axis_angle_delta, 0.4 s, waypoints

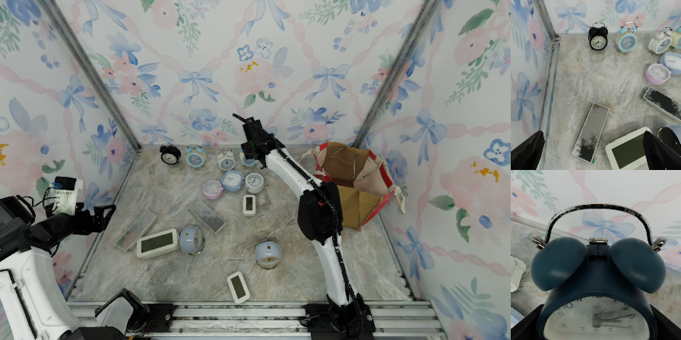R 581 -67 184, 78 -2 -62, 20 -94 28, 88. L 244 410 261, 80 -6 -59, -7 -100 0, 92. Camera -46 -48 796, 63 0 -78, 0 -100 0

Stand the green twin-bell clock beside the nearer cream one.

right position: 4.9 -4.6 0.8; rotation: 0.55 -0.61 -0.58 23.3; gripper: 6.5
left position: -0.1 -0.1 0.0; rotation: -0.61 0.70 -0.38 0.1; gripper: 9.2
